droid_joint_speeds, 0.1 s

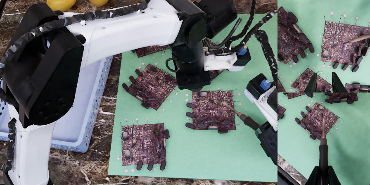R joints 52 46 27 -40 9 12, 146 -151 92, 41 32 -85, 61 -79 0, 15. L joints -50 118 91 -55 2 33, 272 -17 70, 6 -11 -99, -99 -14 -4, 26. Camera -121 -3 736, 48 14 -87, 7 -99 -12

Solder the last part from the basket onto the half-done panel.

[0.01, -0.01, 0.00, -0.01, 0.01, 0.01, 1.00, 0.41, -0.71, -0.71, -0.10, -0.15, -1.22, 0.77]
